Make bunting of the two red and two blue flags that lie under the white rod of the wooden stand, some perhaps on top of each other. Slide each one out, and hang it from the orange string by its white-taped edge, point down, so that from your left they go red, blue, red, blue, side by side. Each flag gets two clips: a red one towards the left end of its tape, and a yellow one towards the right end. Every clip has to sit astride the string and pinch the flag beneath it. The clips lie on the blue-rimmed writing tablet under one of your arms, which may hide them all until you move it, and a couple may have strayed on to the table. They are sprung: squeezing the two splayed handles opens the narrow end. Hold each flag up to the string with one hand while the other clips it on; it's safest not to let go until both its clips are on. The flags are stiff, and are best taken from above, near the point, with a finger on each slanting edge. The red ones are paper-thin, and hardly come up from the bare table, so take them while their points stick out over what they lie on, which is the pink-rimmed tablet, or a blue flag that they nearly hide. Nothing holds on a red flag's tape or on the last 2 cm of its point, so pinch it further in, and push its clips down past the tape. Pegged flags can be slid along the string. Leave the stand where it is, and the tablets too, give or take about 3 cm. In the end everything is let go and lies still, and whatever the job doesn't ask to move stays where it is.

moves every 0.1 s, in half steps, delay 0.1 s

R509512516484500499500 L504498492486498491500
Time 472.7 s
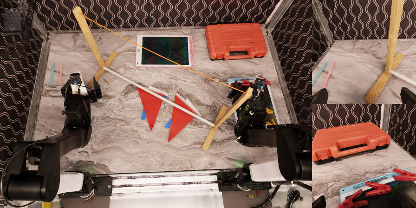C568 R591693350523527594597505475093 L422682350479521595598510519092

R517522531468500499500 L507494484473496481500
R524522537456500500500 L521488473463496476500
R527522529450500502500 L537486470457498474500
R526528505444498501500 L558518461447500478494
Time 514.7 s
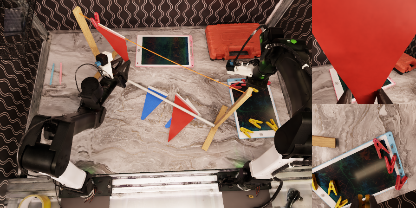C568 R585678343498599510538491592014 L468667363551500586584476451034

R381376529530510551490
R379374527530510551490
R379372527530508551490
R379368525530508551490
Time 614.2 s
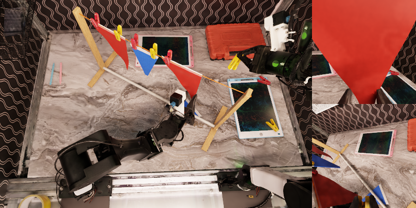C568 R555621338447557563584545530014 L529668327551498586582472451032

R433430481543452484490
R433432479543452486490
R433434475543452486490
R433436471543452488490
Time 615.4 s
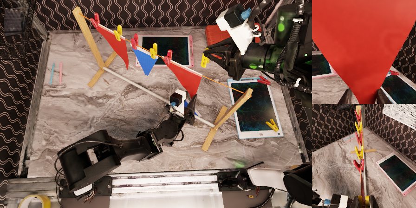C568 R528610329425549544553506584014 L529668327551498586582472451032

R486502493520492507490
R492478494522494509490
R492470494522496509490
R490472496522496509490
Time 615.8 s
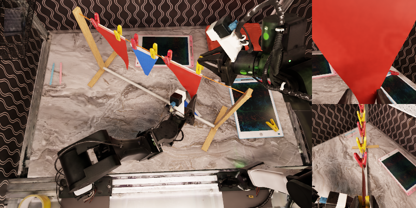C568 R526615329424550543552506585014 L529668327551498586582472451032

R490482494518496507490
R492486496516496507490
R494484498516498507490
R494484496516498507490
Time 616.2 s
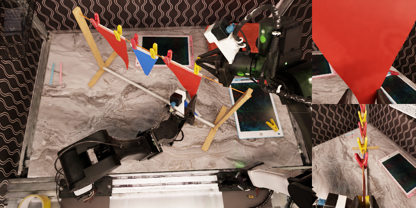C568 R525617329424549543551505586014 L529668327551498586582472451032

R496478494518498507490
R496472494518498509490
R498468494516498509490
R498468494516498507490
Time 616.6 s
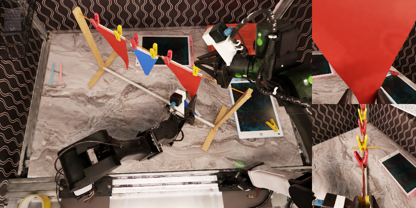C568 R525619329424548543551505586014 L529668327551498586582472451032

R498468494514498507490
R498468494514498507490
R498472494512498507490
R498480494510498504490
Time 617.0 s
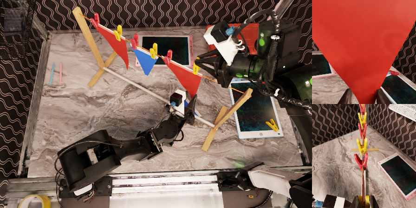C568 R525617329423546544551502586014 L529668327551498586582472451032

R498492498
hold
R498506502
R498506500
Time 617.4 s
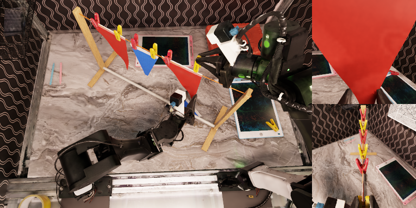C568 R525615328422542546551499586014 L529668327551498586582472451032

R498506500
R498506500
R498504500
hold
hold
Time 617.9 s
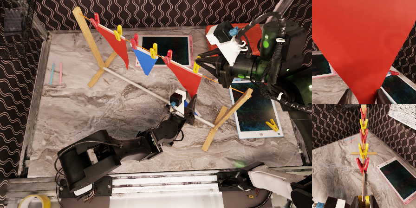C568 R525615328422543546550500586014 L529668327551498586582472451032

hold
R500512498
R500522496
R500534496
R502524494
R504508494506502502490
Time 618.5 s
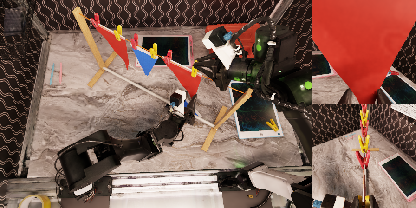C568 R524622328422546543550503587014 L529668327551498586582472451032

R504498494508502504490
R502496496508502504490
R502502496506502502490
R502502496
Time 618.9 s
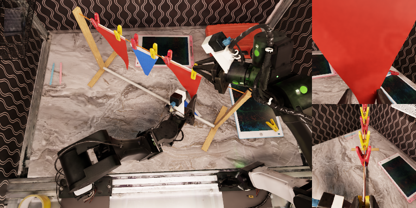C568 R524624328422544544550501587014 L529668327551498586582472451032

R504508496
R504512494
R504514494
R504514494
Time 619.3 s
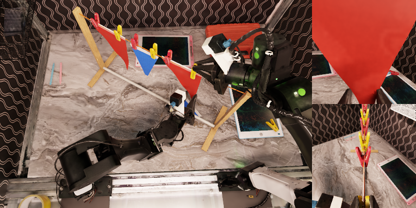C568 R524624328421542545550499587014 L529668327551498586582472451032

R504514494
R504514494494502498490
R504514496494502498490
R504514496494502498490
R504514496494502498490
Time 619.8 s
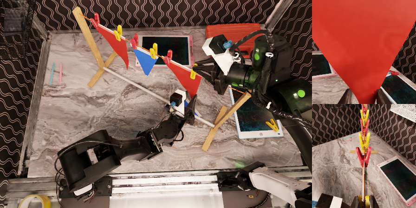C568 R524624328421541546550498587014 L529668327551498586582472451032

R504514496494502498490
R504514496494502498490
R504514496494502498490
R504514496492502498490
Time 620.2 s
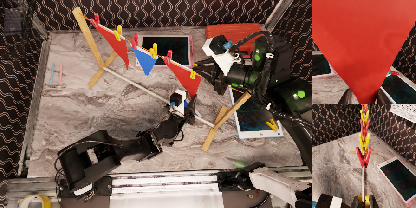C568 R524624328421540546550498587014 L529668327551498586582472451032

R504514496492502498490
R504512496492502498490
R504512496494502498490
R502510498494502498490
R502510498494502498490
R502510498
R502510498
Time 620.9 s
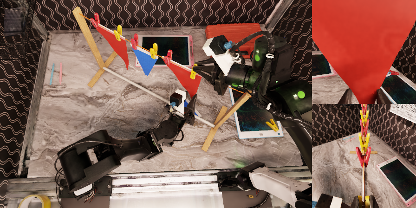C568 R524624328421540546550498587014 L529668327551498586582472451032

R502510496
R502510496
R500510496
R500510496
R500510498
R500510498
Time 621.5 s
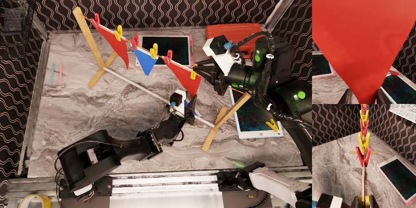C568 R525624328421541547550498586014 L529668327551498586582472451032

R500510498
R500508498
R500504498
R500498498
R500498498496498498514
R500498500496498498507
hold
R493476512510498504500
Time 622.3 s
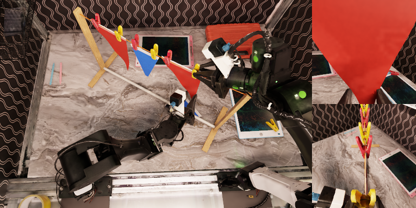C568 R526627327424547544551503586022 L529668327551498586582472451032

R492472510512496507500
R492472510514496507500
R492472510512496507500
R492474510512496507521
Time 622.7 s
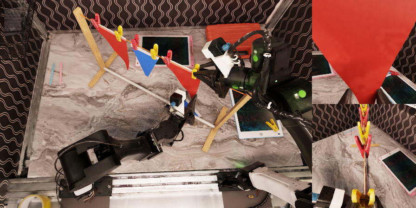C568 R526627327424547544552503586021 L529668327551498586582472451032

R492474508512496507521
R494472510514498507512
R496464508516500507500
R498464508518500507500
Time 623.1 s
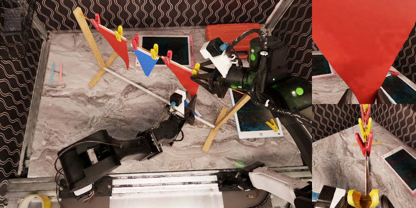C568 R525629327423548542550505586042 L529668327551498586582472451032

R498466508516500507500
R500470506514500505500
R500478500510500504500
R500484498506500502500
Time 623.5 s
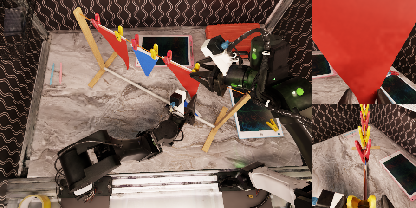C568 R524626328422544544550502587042 L529668327551498586582472451032

R500490498
hold
hold
R500504500
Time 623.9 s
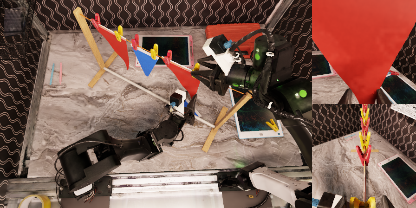C568 R525624327422542545550500587042 L529668327551498586582472451031

R500504500
R502504502
R502506502
R500506500
R500506500
R500506500
R500506500
R498506500
R500504500
R500504502
hold
